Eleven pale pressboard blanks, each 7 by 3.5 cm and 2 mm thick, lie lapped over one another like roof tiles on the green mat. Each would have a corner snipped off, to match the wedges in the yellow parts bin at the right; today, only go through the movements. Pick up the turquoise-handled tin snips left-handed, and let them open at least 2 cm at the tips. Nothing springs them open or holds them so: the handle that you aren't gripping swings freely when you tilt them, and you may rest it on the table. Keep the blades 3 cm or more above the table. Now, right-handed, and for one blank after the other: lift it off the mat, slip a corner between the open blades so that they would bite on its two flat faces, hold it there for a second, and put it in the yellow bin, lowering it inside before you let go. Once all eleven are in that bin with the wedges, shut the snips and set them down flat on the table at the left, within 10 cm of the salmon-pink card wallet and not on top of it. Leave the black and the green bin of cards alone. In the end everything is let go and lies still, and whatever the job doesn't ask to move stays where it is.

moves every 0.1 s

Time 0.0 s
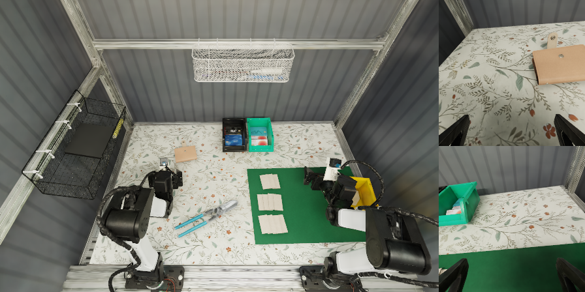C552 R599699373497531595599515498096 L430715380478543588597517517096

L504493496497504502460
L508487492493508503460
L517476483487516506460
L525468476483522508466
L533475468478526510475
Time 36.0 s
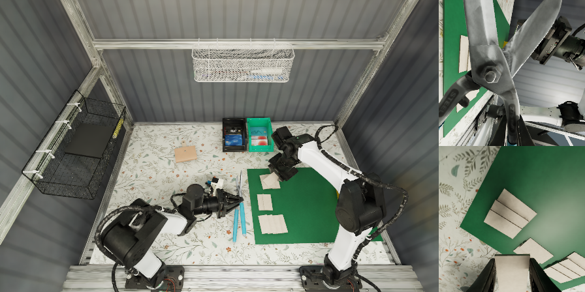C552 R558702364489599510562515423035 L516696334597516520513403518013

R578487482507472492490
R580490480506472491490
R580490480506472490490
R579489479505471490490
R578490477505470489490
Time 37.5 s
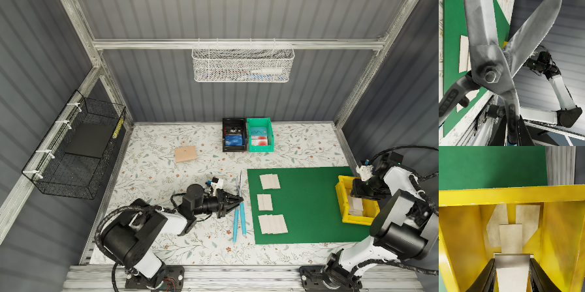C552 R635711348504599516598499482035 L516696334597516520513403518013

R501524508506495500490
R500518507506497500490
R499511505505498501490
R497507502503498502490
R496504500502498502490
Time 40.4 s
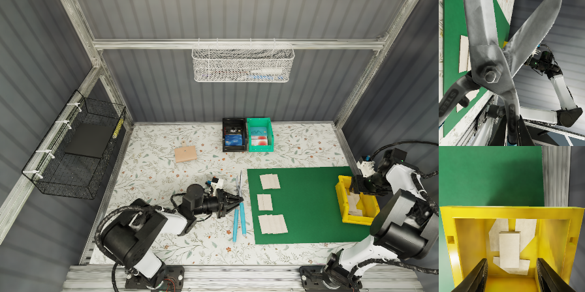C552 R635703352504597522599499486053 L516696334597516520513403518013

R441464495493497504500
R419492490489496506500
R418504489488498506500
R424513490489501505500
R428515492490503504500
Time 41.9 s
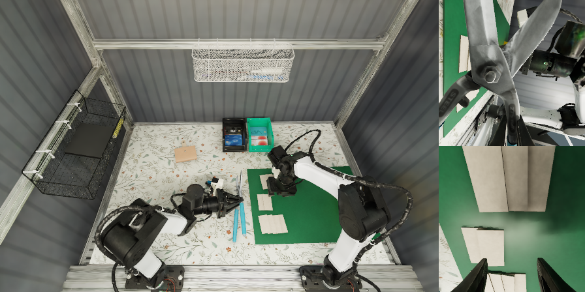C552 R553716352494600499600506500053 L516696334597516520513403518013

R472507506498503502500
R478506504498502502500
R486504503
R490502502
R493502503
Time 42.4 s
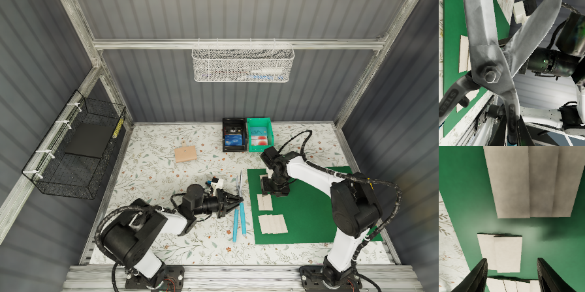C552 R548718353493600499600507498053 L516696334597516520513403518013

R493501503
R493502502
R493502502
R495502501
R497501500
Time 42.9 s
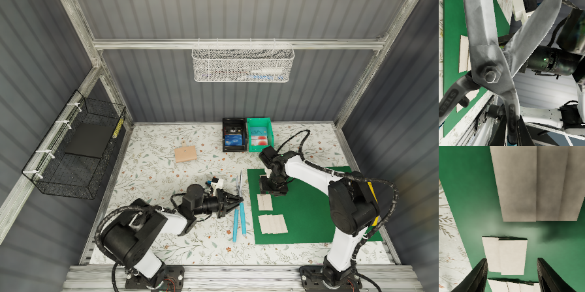C552 R547718354492600498600508498053 L516696334597516520513403518013

hold
hold
hold
R501500498
R501500498
hold
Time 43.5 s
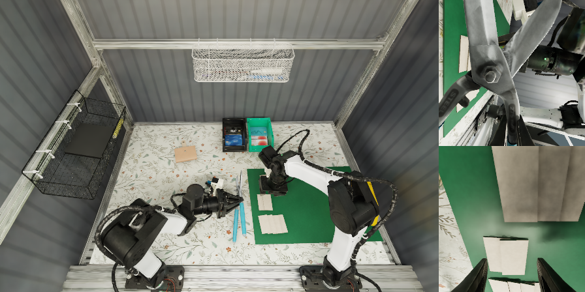C552 R546718354492600498600508498053 L516696334597516520513403518013

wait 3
R500505500
R500509500
R500512500501501501500
R500514499
R501515498
R500514499
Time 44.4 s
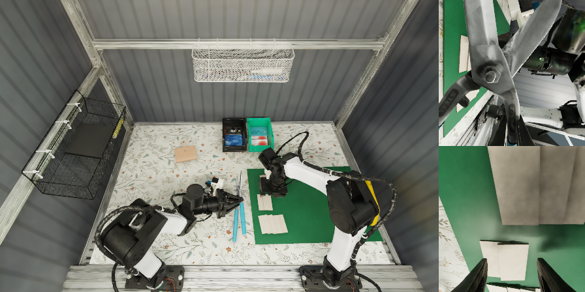C552 R546721353491600498600509497053 L516696334597516520513403518013

R500514500
R501513499
R501510499
R501507499
R501506499
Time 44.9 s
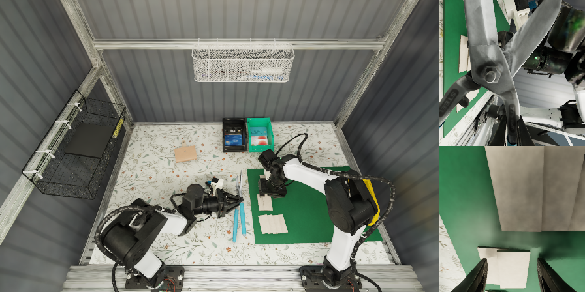C552 R546723354491600499600509497053 L516696334597516520513403518013

R501506498
R501506498
R501505498
R501503499
hold
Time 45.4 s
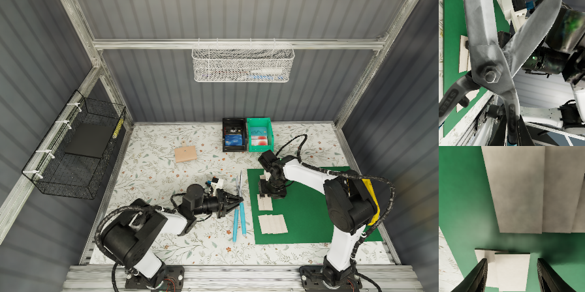C552 R546724353491600498600509497053 L516696334597516520513403518013

hold
R501501500500500500473
R501501499500500500473
R500501500500500501485
R500500500500500501492
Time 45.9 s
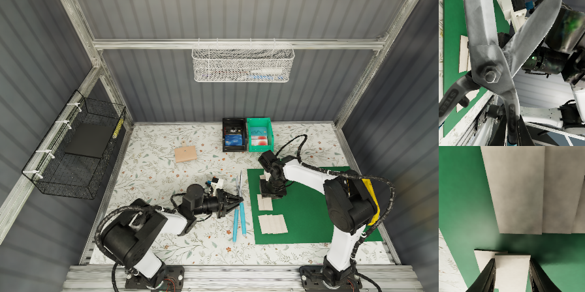C552 R546724353491600499600509497035 L516696334597516520513403518013

R500500499500500500492
R501500499500500500492
R501487499500504501490
R501474499500508501490
R499457504500518503490
R497439510500526504490
R493440520502532505490
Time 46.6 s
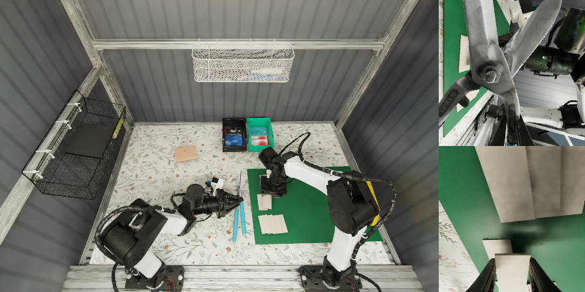C552 R545717354489599498598510482035 L516696334597516520513403518013

R493451522502535505490
R496468519500538504490
R498476519498539504490
R496478523499539504490
R495481526499539505490
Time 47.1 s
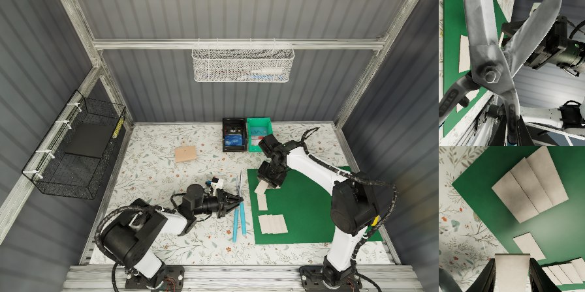C552 R543707360483598505580516443035 L516696334597516520513403518013

R495485524499536504490
R495486521499534503490
R487485518499527502490
R479483515500521501490
R476485511500514500490
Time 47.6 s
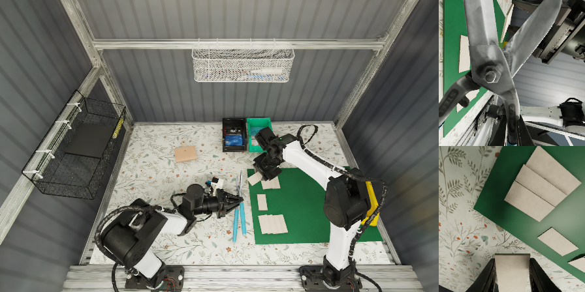C552 R537704366481598509555518419035 L516696334597516520513403518013

R475487505501508499490
R481490502501505498490
R487490503501504497490
R492491504501503497490
R495491504502502497490
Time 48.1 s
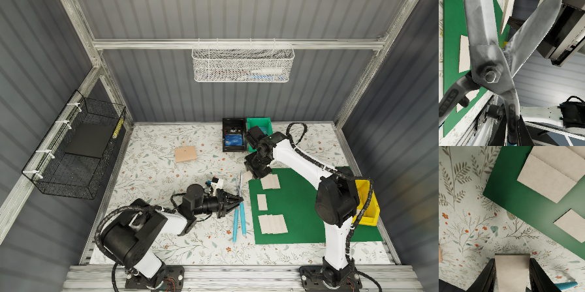C552 R529703366480598508551518416035 L516696334597516520513403518013

R499492503502501497490
R500493503502501497490
R501492504503501497490
R501493505503501497490
R501493504503501497490
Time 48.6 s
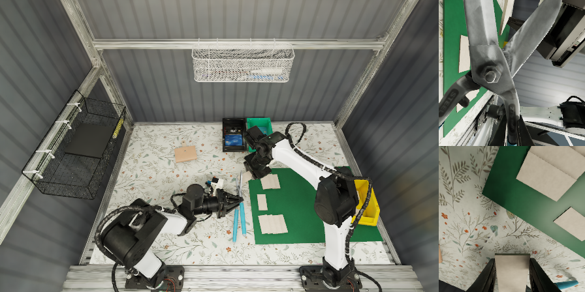C552 R529702366481598508551517416035 L516696334597516520513403518013

R501493504503500497490
R500494504502500498490
R501496502
hold
hold
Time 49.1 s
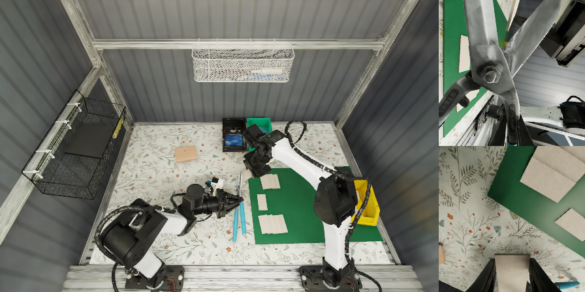C552 R529700367483598510551518416035 L516696334597516520513403518013

hold
hold
hold
hold
hold
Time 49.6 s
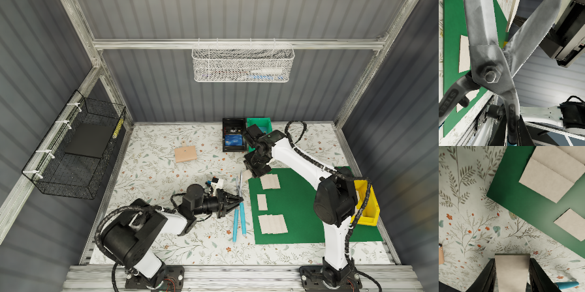C552 R529701367483598510551518416035 L516696334597516520513403518013

hold
hold
hold
hold
hold
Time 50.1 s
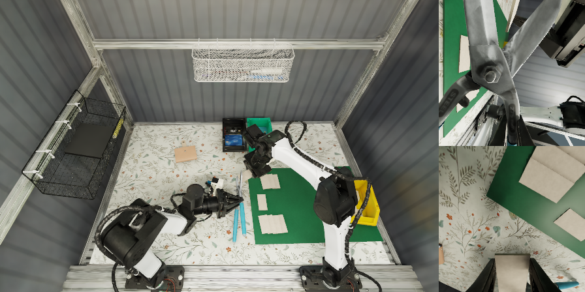C552 R529701367483598510551518416035 L516696334597516520513403518013

hold
R512502500500499500490
R525505499501498499490
R549505495502492497490
R569496492504487496490
R578481492508482496490
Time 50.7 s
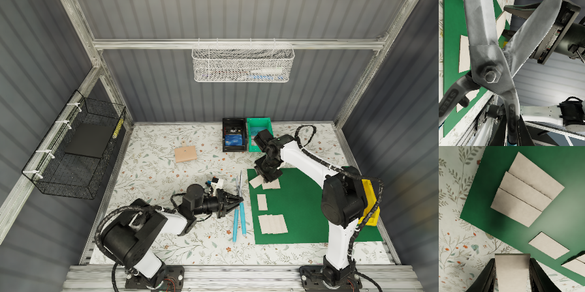C552 R545706364488599505556511418035 L516696334597516520513403518013

R577474491510478496490
R575477488510474495490
R576484485508473493490
R578488484507472491490
R578488483507472490490
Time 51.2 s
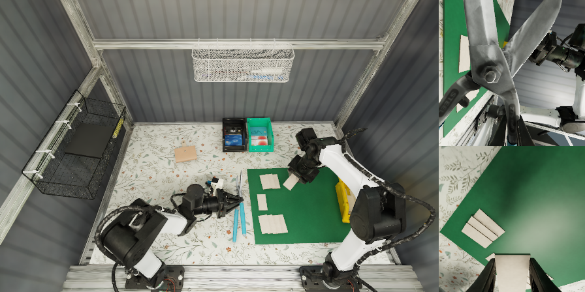C552 R577700361491599510573513433035 L516696334597516520513403518013

R578487481506471490490
R577487480506470490490
R577488480506470489490
R576489479505469489490
R574489479505469489490
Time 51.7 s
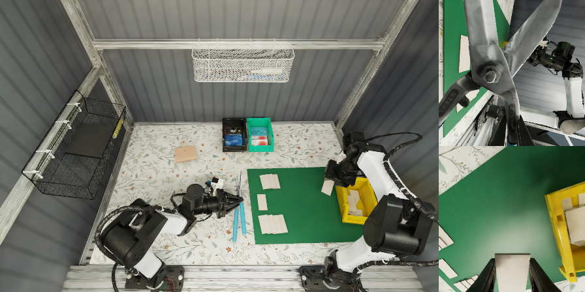C552 R610697356498599514588508454035 L516696334597516520513403518013

R574489480505469489490
R566502482505470490490
R560515486506471491490
R537532495505477494490
R517546501504483497490
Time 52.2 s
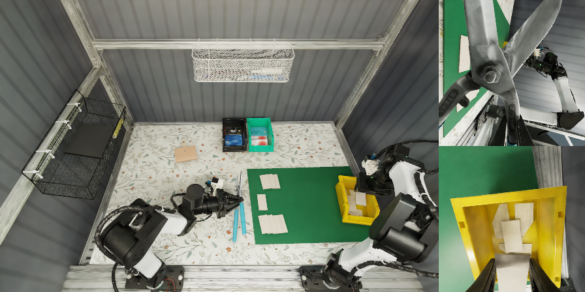C552 R635703348504599515597500476035 L516696334597516520513403518013

R502545506504488499490
R500536509505492499490
R502522511507495498490
R502515511507496498490
R501508508505497499490
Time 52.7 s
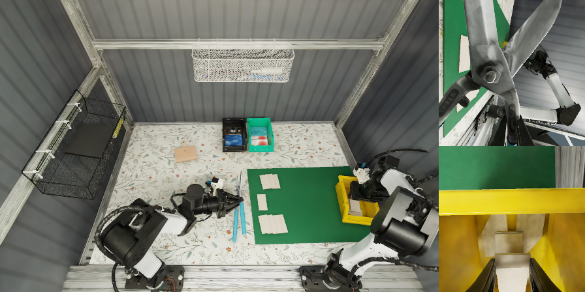C552 R635715348504599516599498483035 L516696334597516520513403518013

R499504506504498500490
R498502505503498501490
R497501503503498501490
R497501502503498502490
R496501502502498502490
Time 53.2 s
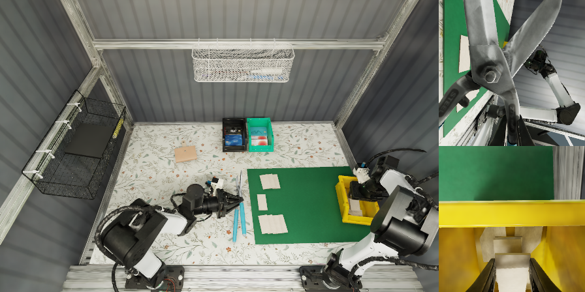C552 R635716349505598518599498484035 L516696334597516520513403518013

R496501501
R497501500
hold
hold
hold
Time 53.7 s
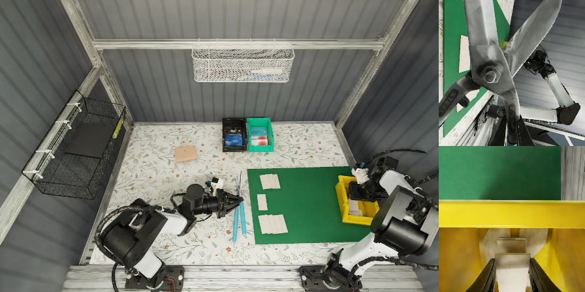C552 R634717350503598519599500486035 L516696334597516520513403518013

hold
hold
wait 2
R501499500500500499514
R501499500500500499506
hold
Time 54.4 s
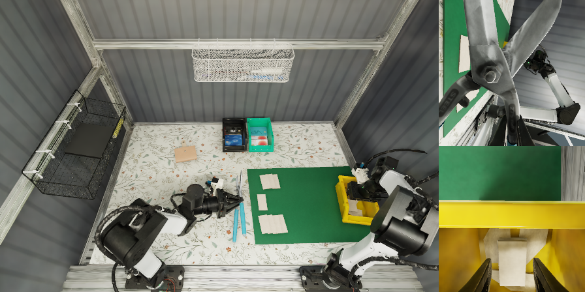C552 R634717350503598519599500486042 L516696334597516520513403518013

hold
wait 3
R501486500
R501473500
R496449501498499500513
R490429502498498499513
